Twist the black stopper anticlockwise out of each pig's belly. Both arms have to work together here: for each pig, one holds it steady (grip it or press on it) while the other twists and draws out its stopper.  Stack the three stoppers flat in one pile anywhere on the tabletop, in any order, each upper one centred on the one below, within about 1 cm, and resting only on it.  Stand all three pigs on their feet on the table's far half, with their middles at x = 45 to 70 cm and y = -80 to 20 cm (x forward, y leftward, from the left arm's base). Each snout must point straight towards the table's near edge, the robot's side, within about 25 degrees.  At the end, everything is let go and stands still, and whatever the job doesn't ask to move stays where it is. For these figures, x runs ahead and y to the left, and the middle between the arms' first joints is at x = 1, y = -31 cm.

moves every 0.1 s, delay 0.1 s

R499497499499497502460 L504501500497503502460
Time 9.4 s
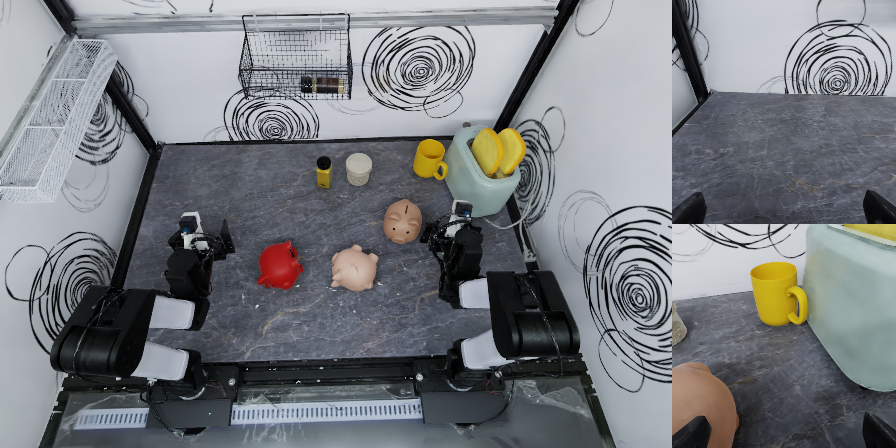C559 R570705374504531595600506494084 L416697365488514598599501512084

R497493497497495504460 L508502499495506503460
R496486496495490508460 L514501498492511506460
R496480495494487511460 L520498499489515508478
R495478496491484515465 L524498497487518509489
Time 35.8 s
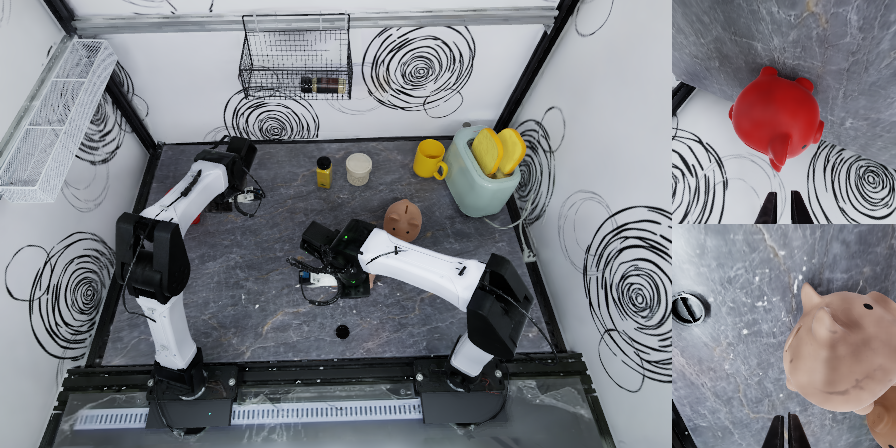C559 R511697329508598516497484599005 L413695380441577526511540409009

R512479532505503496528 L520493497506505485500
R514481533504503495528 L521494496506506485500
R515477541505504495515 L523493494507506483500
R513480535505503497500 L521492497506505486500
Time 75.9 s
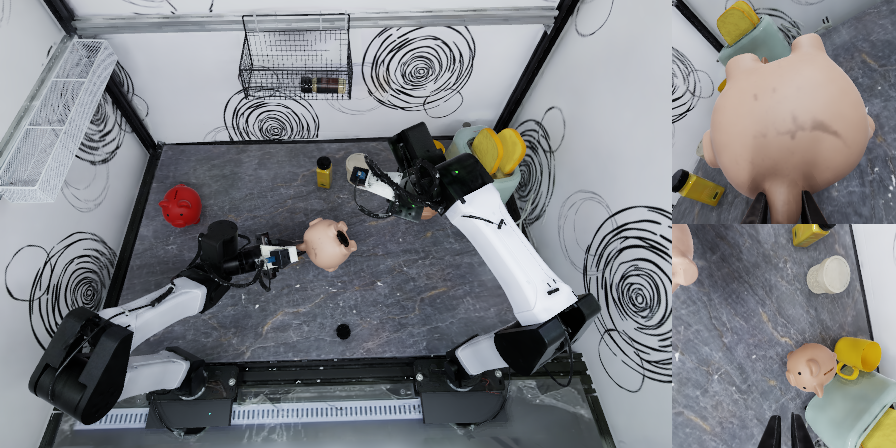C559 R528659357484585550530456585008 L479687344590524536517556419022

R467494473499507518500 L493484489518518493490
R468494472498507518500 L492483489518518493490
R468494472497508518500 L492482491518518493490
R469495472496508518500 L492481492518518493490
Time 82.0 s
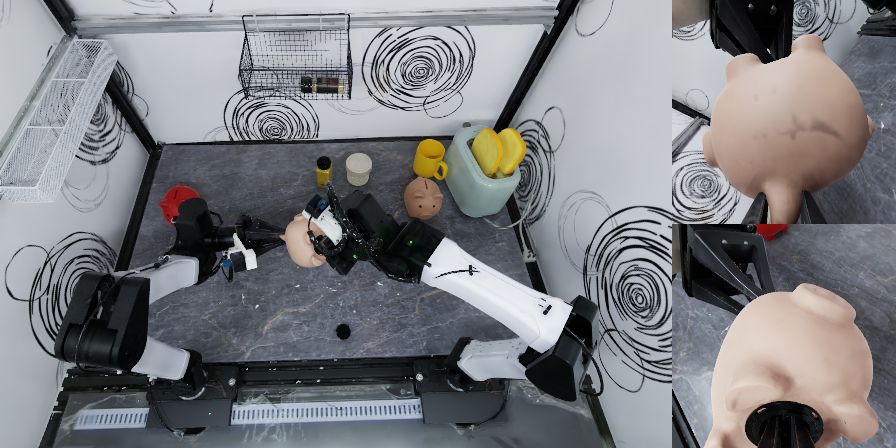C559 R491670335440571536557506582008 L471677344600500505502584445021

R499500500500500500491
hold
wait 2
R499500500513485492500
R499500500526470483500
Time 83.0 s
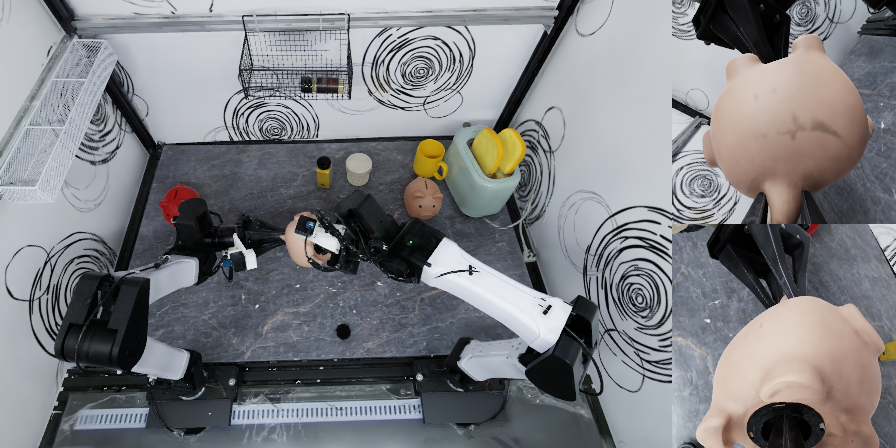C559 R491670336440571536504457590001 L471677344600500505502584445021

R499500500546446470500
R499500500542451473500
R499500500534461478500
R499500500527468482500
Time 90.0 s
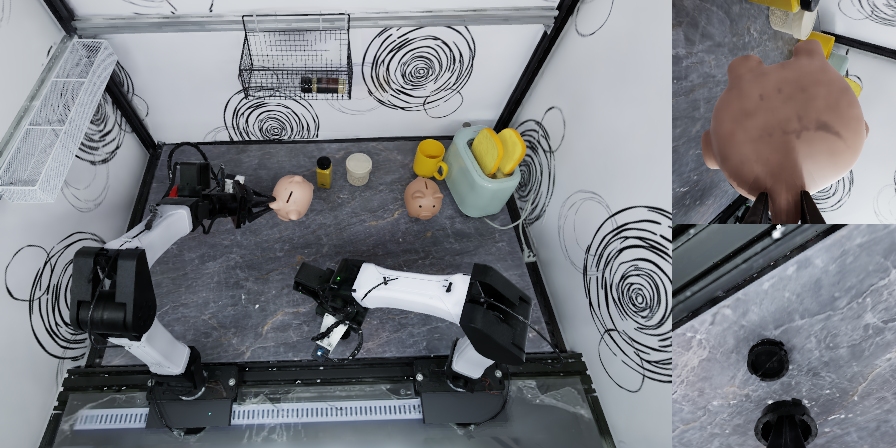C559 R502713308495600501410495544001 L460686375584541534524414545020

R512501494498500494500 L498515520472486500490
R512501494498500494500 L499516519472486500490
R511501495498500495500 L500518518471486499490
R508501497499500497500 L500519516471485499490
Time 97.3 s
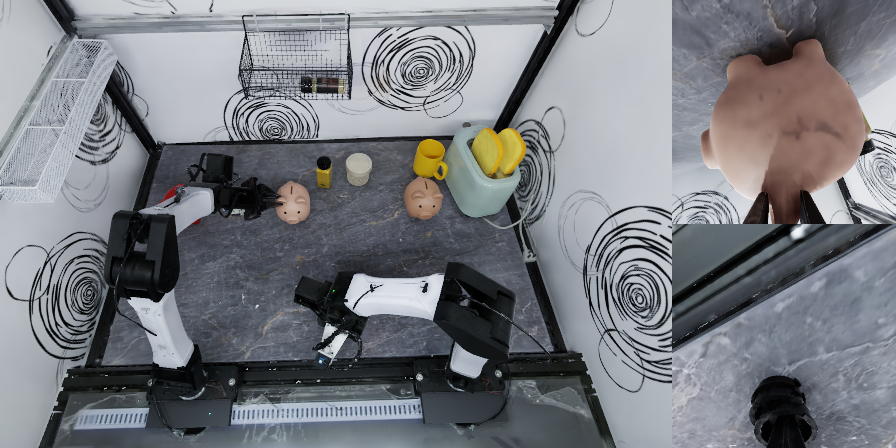C559 R503724306500600500410499544001 L460707389571561535483467593020

R503502498499500499514 L500499500500501499517
R502502498499500499507 L500499500500501499517
R502502498 L501498500500501499514
R501501498 L502497501
R500496499500500501500 L499494501
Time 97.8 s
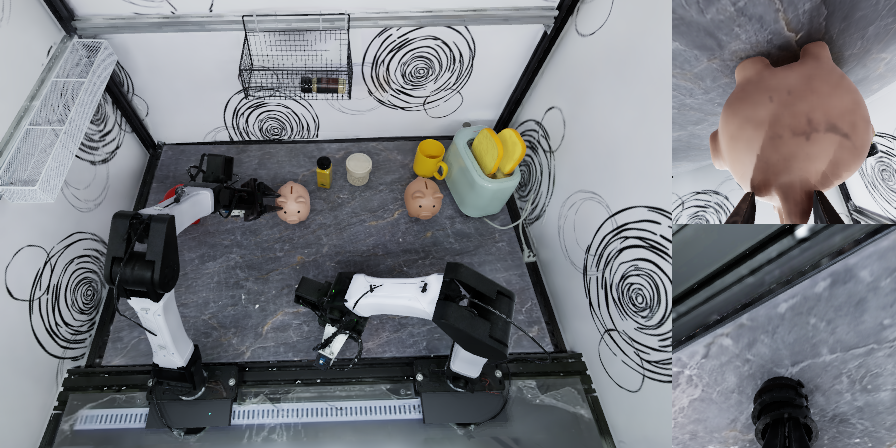C559 R504725306500600500410500544004 L460707388571562533483469594036

R498492500501500503500 L495491500
R496485501502500506500 L489486497
R493478502503500509500 L483480495
R492464502503500508500 L481468494503501499500
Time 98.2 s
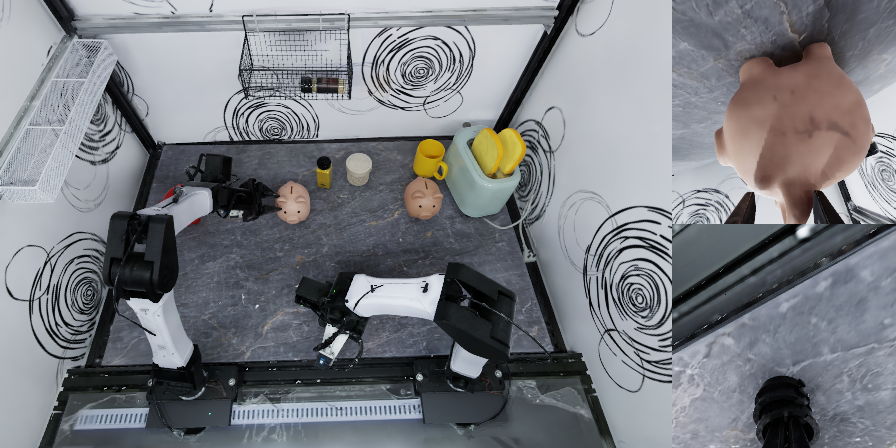C559 R504723306498600501410498544004 L457705387571562533483470594036

R493454502502500506500 L482460493
R496442501500500501500 L488451495
R499433500499500498500 L493443498503502500500
R504437498498500496500 L497449498
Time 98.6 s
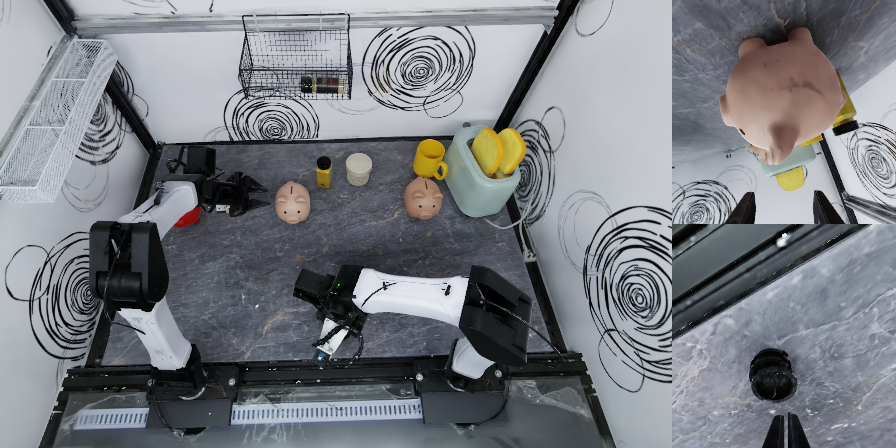C559 R501710307495600502410494543004 L452693386571561535482468593036

R511446496498500494500 L500458495
R514466494498500494500 L500477495
R513479495498500496500 L500489496
R509488497499500498540 L500494498500501499540
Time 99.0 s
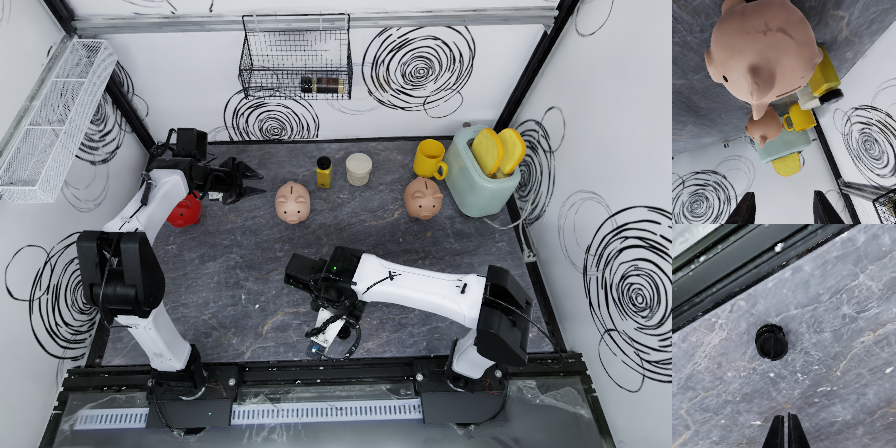C559 R502699306500600500410500543004 L452684385571562534483468593036

R504489499500500500540 L500493500501501499540
R501489500501500502540 L500493502502501499538
R499489501501500502540 L500493503503501499519
R498490501501500503540 L500494503503501499509
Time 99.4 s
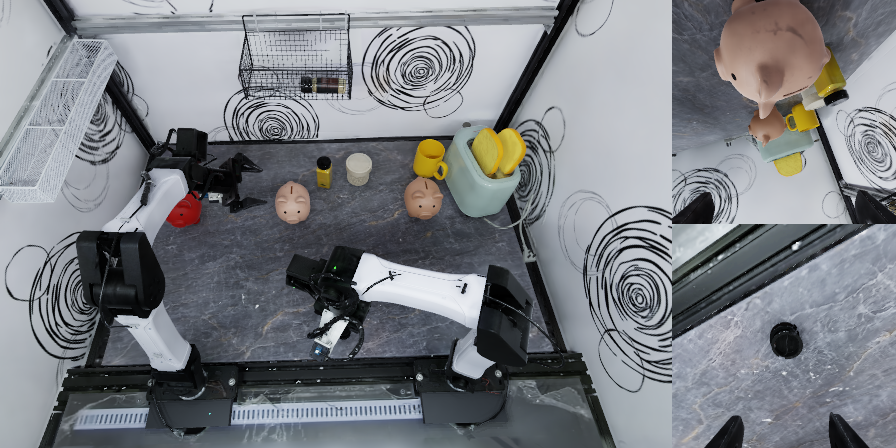C559 R503698306502600499410502543080 L452683384571561533483469594093

R498491501501500503520 L500496502
R499495501501500502505 L499497502
R499498501 L499498502
hold
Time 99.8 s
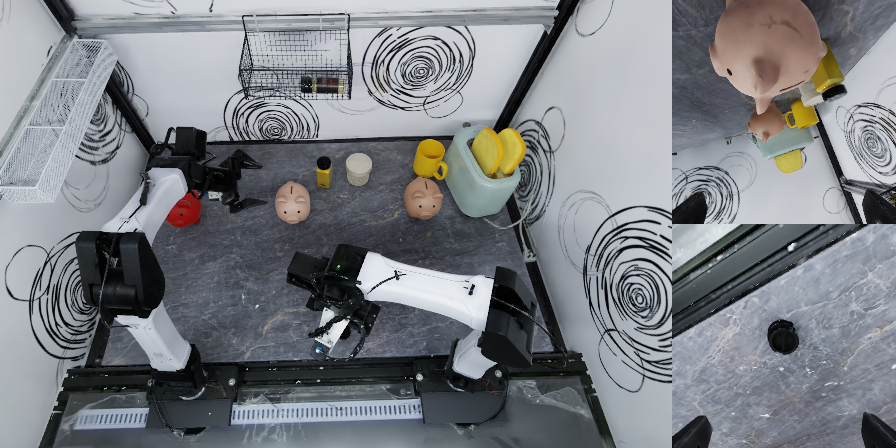C559 R503696306500600500410500543092 L452682385572561534484468593093

hold
hold
hold
hold
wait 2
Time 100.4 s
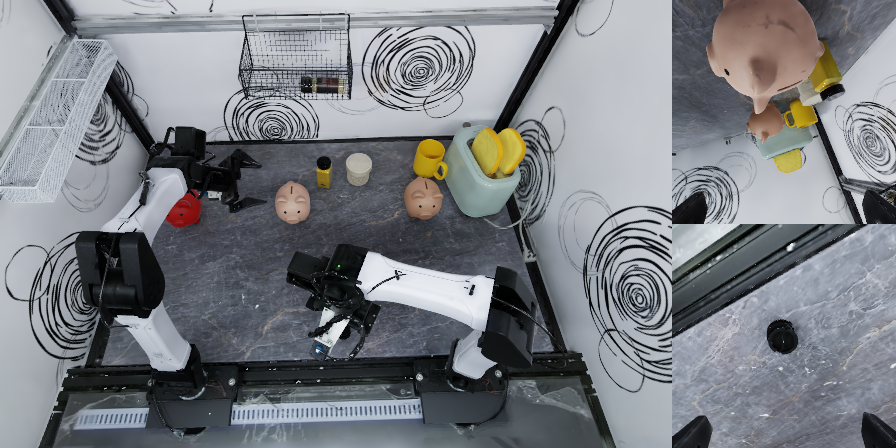C559 R503696306500600500410500543092 L452682385572561534484467593093

hold
hold
hold
hold
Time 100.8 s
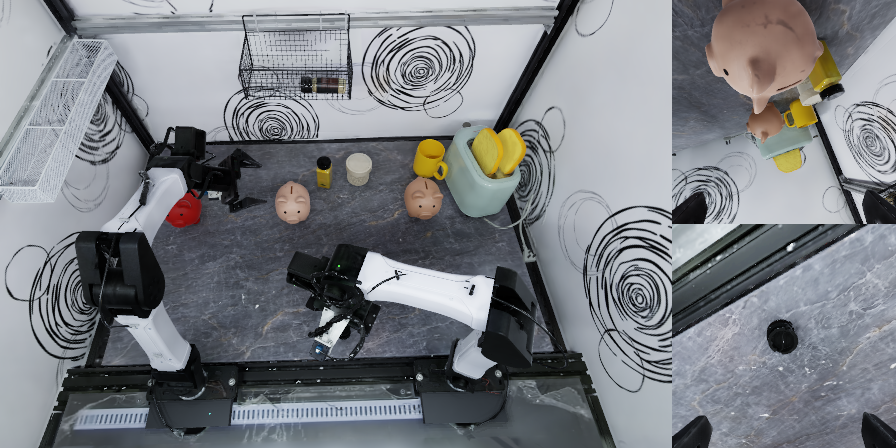C559 R503696306500600500410500543092 L452682385572561534484467593093

hold
hold
hold
hold
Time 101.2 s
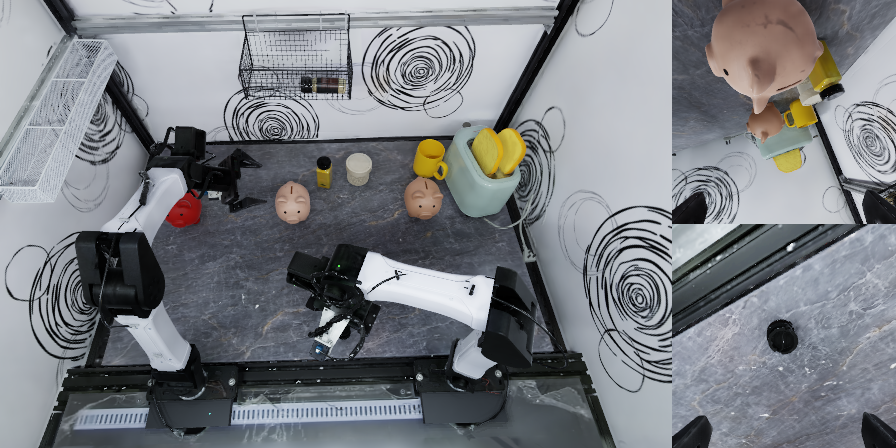C559 R503696306500600500410500543092 L452682385572561534484467593093

hold
hold
hold
hold
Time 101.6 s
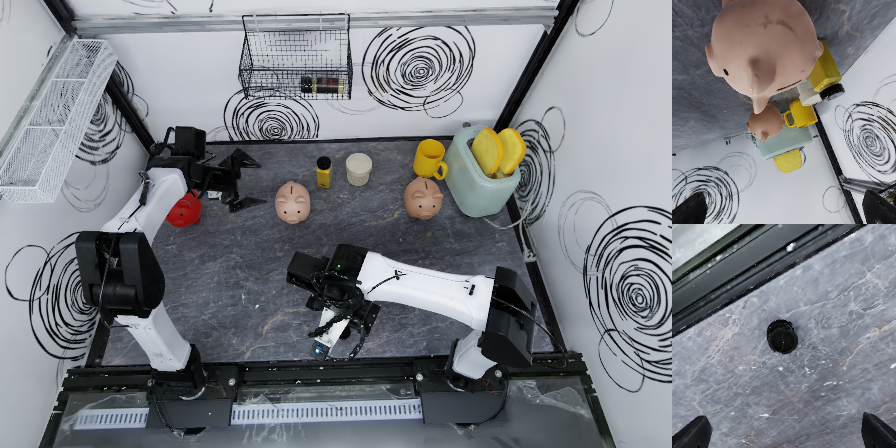C559 R503696306500600500410500543092 L452682385572560534484467593093

done
